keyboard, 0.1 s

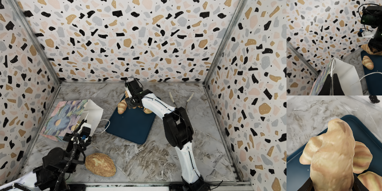R -61 770 611, -28 81 52, 87 -2 50, 52. L -255 599 356, 10 -8 99, 83 56 -4, 3. Camera 879, 1 76 65, 100 -1 0

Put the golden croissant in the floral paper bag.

R> f1 x2 L> x3
